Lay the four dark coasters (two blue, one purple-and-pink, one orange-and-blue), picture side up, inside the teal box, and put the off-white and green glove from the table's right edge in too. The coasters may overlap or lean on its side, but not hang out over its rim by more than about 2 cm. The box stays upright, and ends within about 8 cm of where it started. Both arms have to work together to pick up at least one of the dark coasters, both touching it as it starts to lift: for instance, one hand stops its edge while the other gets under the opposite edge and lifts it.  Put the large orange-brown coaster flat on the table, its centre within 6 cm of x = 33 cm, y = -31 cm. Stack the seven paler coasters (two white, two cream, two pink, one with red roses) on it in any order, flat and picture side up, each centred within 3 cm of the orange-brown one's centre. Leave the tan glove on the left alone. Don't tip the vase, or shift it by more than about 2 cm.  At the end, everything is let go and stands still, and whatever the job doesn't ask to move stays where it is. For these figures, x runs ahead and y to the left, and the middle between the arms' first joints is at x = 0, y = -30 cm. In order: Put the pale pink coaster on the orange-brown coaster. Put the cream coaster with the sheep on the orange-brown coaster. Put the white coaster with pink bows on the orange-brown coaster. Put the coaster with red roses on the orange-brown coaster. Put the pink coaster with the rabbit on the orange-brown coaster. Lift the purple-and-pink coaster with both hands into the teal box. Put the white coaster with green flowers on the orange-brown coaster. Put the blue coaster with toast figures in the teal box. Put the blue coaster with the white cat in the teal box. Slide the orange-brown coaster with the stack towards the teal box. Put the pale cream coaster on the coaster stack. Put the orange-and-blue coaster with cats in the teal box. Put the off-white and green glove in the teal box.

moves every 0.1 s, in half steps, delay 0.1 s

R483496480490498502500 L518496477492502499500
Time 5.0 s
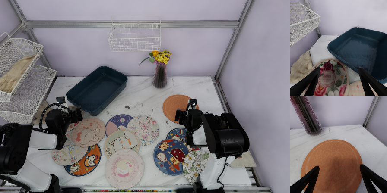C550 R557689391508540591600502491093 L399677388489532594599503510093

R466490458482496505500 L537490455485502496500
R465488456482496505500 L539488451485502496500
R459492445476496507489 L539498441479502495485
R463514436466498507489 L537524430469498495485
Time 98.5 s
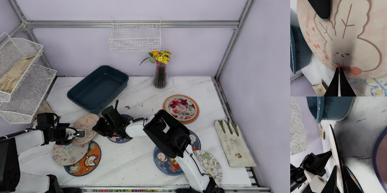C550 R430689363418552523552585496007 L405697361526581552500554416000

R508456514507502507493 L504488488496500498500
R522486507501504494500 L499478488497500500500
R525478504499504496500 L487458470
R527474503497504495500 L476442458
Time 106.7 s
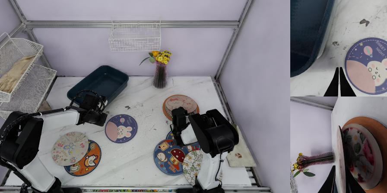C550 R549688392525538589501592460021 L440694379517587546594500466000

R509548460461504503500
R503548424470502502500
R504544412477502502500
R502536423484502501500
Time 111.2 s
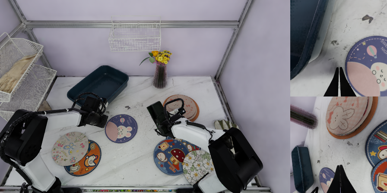C550 R516682370502579561554551433000 L440698379517587546594500466000

R442542465460456477500
R442544465460456477500
R440544463461456479500
R445548463461456479500
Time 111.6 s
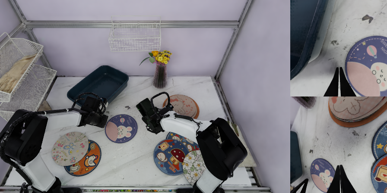C550 R506685368499587549571535439000 L440698379517587546594500466000

R448552461460458477500
R467544467469468483500
R473544468470470485500
R480542468473472485500
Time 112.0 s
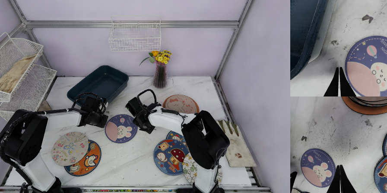C550 R498689366499592539583522448000 L440698379517587546594500466000

R474542474473472485500
R482536474478478489500
R487534475479482490500
R493534476479484490500
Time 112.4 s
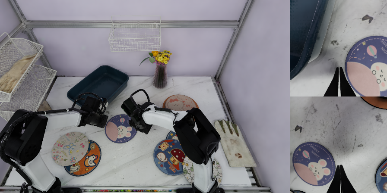C550 R494692365500595532588515455000 L440698379517587546594500466000

R491534480479484490500
R490536478480484492500
R491534477480484492500
R491534477480484492500
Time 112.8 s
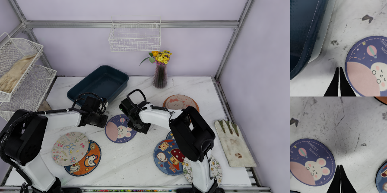C550 R491694365502596528591510460000 L440698379517587546594500466000

R492532479483486493500
R498530480484488494500
R502526479487492495500
R503522481488494496500
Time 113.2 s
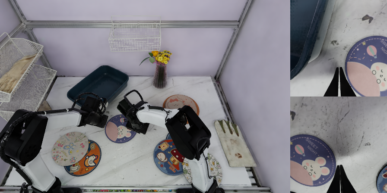C550 R490695364502597525593507463000 L440698379517587546594500466000

R503520483488494496500
R503520483488496496500
R503522483488496496500
R504520485491496497500
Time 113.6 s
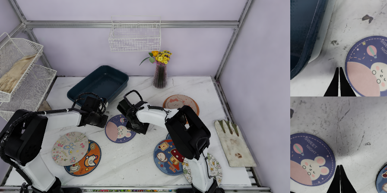C550 R490696363503597523593506464000 L440698379517587546594500466000

R502512489493498497500
R503506493
R502504496
hold
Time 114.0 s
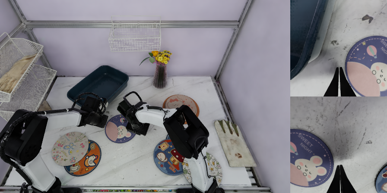C550 R490698362503598520594504465000 L440698379517587546594500466000

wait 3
R503506498 L499506498
R505514497 L499514496
R505518497 L500518497
R503522498 L499520496
R501520502 L499520496
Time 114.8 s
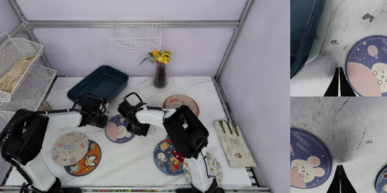C550 R491700361504598520594503465000 L440700379517588545594500465000

R501520502 L499518498
R501518502 L500516500
R501518502 L500516500
R501514502 L499514498
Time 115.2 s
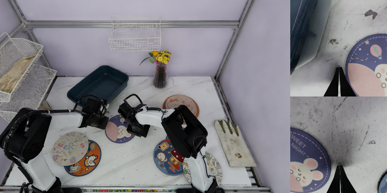C550 R491702361504598520594503465000 L441702379517587546594500465000

R501510502 L498514494
R501506502 L500514490
R500506500 L502516489
R501506502 L505514487
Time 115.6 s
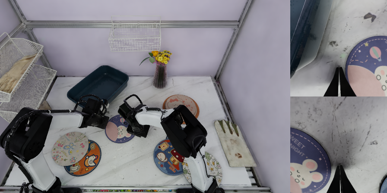C550 R491702361504598520594503465000 L441702380518586547594500465000

R500506500 L507516485
R502506499 L505516487
R503506498 L501516487
R503506498 L496514488495498503500
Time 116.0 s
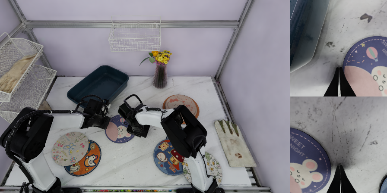C550 R491702361504598520594504465000 L443702380518586547594500465000

R503506498 L494514487495498503500
R503506498 L494516487494498502500
R503506498 L494516487494498502500
R503506498 L494514487
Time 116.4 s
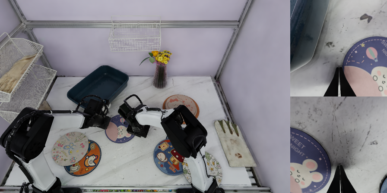C550 R491702361504598520594504465000 L443702380518586548594500465000

R503506498 L494514487
R503506498 L495514489
R503506498 L494514487
R503506498 L494514487
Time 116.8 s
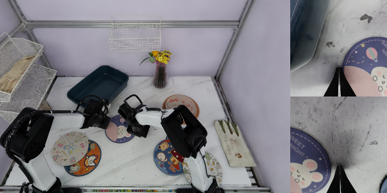C550 R491702361504598520594504465000 L443702380518586548594500465000

R503506498 L494514487
R503506498 L494514487495500503500
R503506498 L494514487495500503500
R503506498 L495512489495500503500
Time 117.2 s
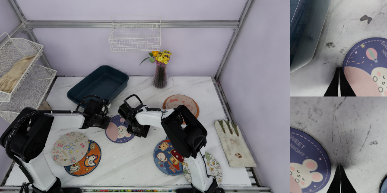C550 R491702361504598520594504465000 L443702380518585549594500466000

R503506498 L494512487492500503500
R503506498 L494512487492500503500
R503494498 L494500487492500503500
R503482498 L494488487492500503500
R503484498 L494488487492500503500
R501484502 L495490489494500502500
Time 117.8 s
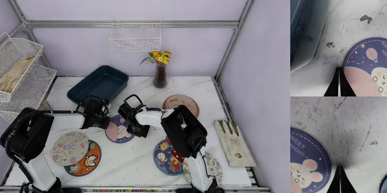C550 R491702361504598520594504465000 L443702380518586548594500466000

R501484502 L496490491
R500482500 L496490491
R500482500 L496490491
R501484502 L496488491
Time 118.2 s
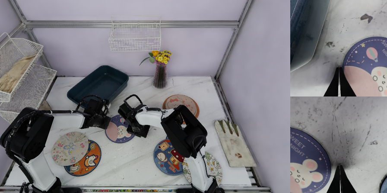C550 R491702361504598520594504465000 L443702379517586547594500466000

R500484500 L497490495
R500484503 L500490500
R496484505 L502490506
R495484506 L503490508
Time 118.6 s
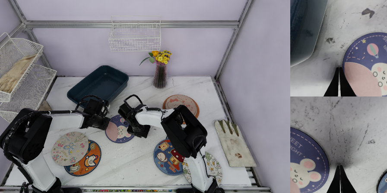C550 R492702361505598519594502465000 L442702377516588544594500466000

R495486506 L502490510
R496490505 L504490512
R498494504 L505490511
L505490511
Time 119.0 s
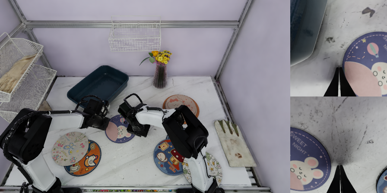C550 R491700361504598520594503465000 L442702377516588544594500466000

L505490511
L502490510
R492500503 L491488511
R488498504 L480486514
R488498504 L482486513
R494510499 L488490514
R502520496 L496496512506502498500
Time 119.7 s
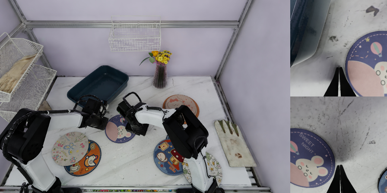C550 R489698362502598522594506466000 L440702377515589543594500467000

R505528494 L501500512506502498500
R505532494 L501504512506502498500
R505536494 L501508512506502498500
R507540493495500496500 L499512513506502498500
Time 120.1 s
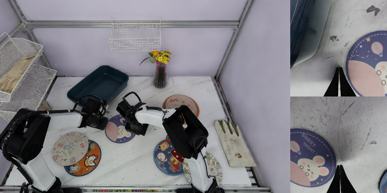C550 R488698363501597523594507466000 L440702377515589543594500466000

R510540490494500495500 L501514512506502498500
R512540489494500495500 L501514512506502498500
R512538489494502495500 L503514508
R512536489493502493500 L503514505
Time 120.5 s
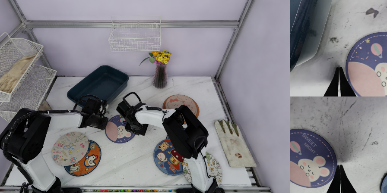C550 R488699363501597523594507466000 L440702378516588545594500466000

R512534489493500493500 L508514501
R510534490493500493500 L512514499
R509530491494500495500 L510514500
R507522493 L507514500
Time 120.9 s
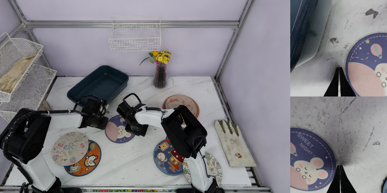C550 R489702362503598521594505466000 L440702378516588545594500466000

R504510495 L507514500
R502506496 L506514501
R502506496 L506514501
R503506498 L506514501
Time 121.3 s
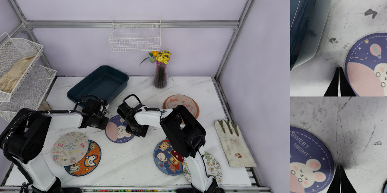C550 R489702362503598521594505466000 L441702378517587546594500466000

R502506496 L503514498
R502506496 L501514494
R503506498 L500514493
R503506498 L497514492
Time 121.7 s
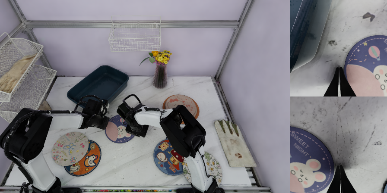C550 R489702362503598521594505466000 L442702379518586548594500466000

R502506496 L496514491
R502506496 L495514489494500502500
R502506496 L495514489494500502500
R500510497499500498514 L495514489494500502500
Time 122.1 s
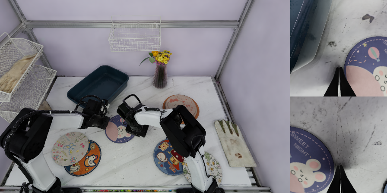C550 R489702362503598521594505466000 L442702380518586548594500466000

R499516498499500498507 L494514487493500505500
R496516501499500498512 L494514487493500505500
R494516499496502498506 L494514487493500505500
R492516499496502498514 L495514486492500503500
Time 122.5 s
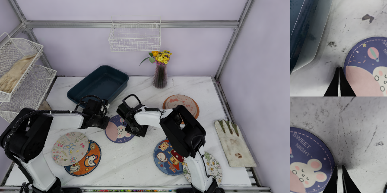C550 R488702363502597522594506466014 L442702380518586548594500466000

R491516501495502496509 L495514486492500503500
R494516499495500496505 L495514486492500503500
R495516496 L500512486493502500500
R497516495 L500512486493502500500
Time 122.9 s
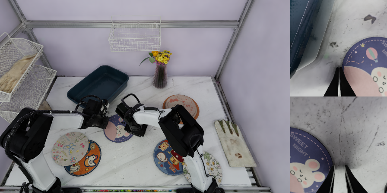C550 R488702363503598521594505466021 L441702381516585549594501467000

R495516496 L500512486493502500500
R495516496 L500512486493502500500
R495516496 L500512486493502500500
R495516496 L500512486493502500500
R495516496 L500512486493502500500
R495516496 L500512486493502500500
R495516496 L500512486493502500500
R495516496 L500512486493502500500
R495516496 L500512486493502500500
R495516496 L500512486493502500500
R486508505502500506500 L512504479489506495500
R476498512505500511500 L526498474489512491500
R478500510505498511500 L527498472488512489500
R478500510505500511500 L525498470486512490500
R478500510505500511500 L528494466484512487500
R478500510505500511500 L530490462481514484500
R478500510505498511500 L535480459477514474500
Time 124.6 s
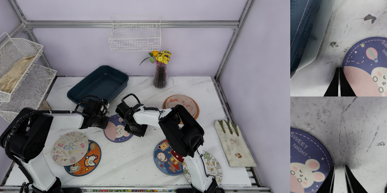C550 R488702363503598521594505466021 L441702380516586549594501466000

R478500510504498509500 L538470456474516467500
R478500510504498509500 L542456459472516456500
R478500510504500509500 L546440465473514448500
R478500510504500509500 L551428475478512440500
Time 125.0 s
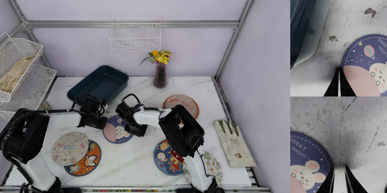C550 R488702363503598522594505466021 L440702375524590537594489467000

R478500510504500509500 L555414484481510435500
R477500509504498509500 L561400497488508430500
R477500509504498509500 L565386509493508427500
R475500510505498511500 L567378519499508425500
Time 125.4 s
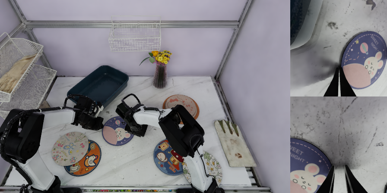C550 R488702363504597522594504466021 L439701370539589523591467476000

R475500510504498512500 L569372522502508423500
R474500508504498512500 L569374522505508423514
R474500508504498512500 L569378518505510423507
R472500509504498512500 L566384518504510422513
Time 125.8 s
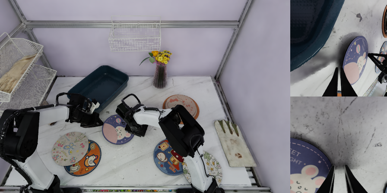C550 R489702363505597523594503465021 L440694372557580522582446484009

R470500509503498515500 L566388518504512422508
R470500509502498513500 L561400518504510422523
R471500508502498513500 L558414513502512426517
R473502507502498513500 L557422509501512428524
